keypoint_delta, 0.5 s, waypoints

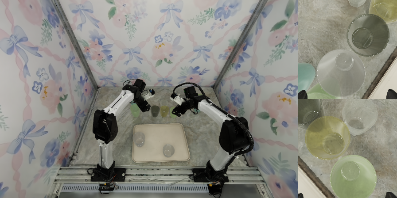R 201 741 522, -39 85 36, 65 -2 76, 91. L -35 724 541, 30 92 25, 56 4 -83, 92. Camera 873, 0 77 64, 100 0 0

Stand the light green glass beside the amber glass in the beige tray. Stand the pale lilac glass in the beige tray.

R491530530495500497501500503 L509535520505500496499500504
